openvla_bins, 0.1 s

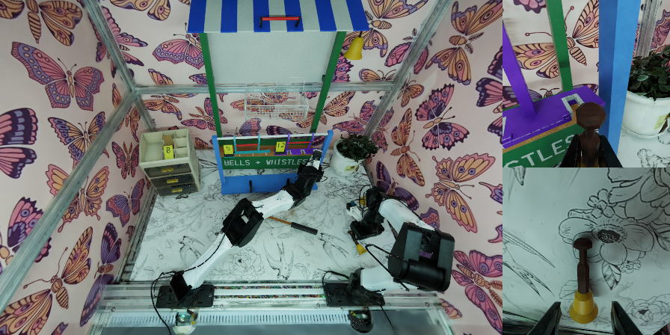R 446 283 851, 4 70 71, 96 -21 16, 42. L 284 -34 933, 42 -67 62, 91 35 -23, 13. Camera 903, -1 -63 -78

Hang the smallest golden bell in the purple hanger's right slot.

128 128 128 128 128 128 120 128 128 128 128 128 128 19
